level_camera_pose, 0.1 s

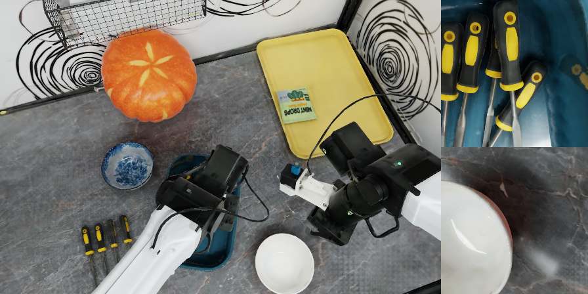R 177 633 134, -29 95 -11, 58 26 77, 25. L -18 671 182, 7 96 27, 97 1 -26, 16. Camera 754, 0 90 43, 100 0 0
R544658284471595489558526577025 L496668296507596527597501474016

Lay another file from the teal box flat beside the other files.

R544658284471595489558526577026 L496668296507596527597501474018
